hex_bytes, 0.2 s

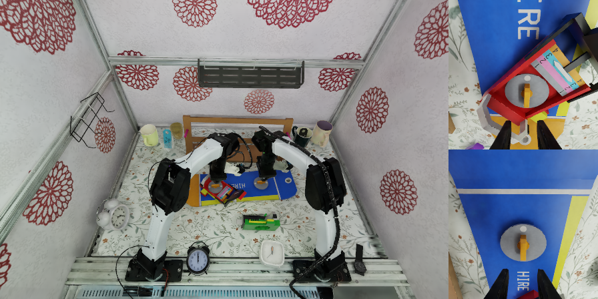R 187 793 507, 0 100 0, 9 0 -100, 31. L -27 785 488, -10 100 2, 10 3 -99, 28. Camera 876, 1 77 64, 100 -1 0

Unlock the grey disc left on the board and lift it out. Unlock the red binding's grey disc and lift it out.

800800800800800800A978048037F97F27F9802B20
